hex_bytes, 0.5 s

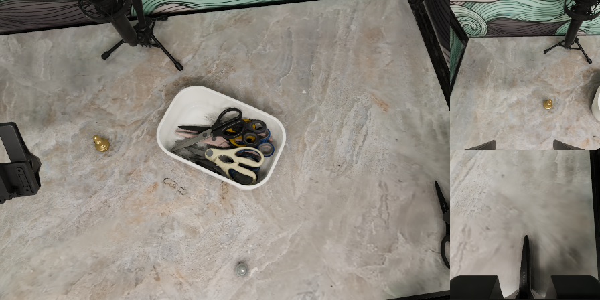R 443 714 109, -24 86 45, 97 18 16, 13. L -320 520 154, -11 67 73, 99 1 14, 74. Camera 735, 0 94 33, 100 0 0

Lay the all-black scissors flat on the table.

8027FF800800800800FFF800800800800800800005
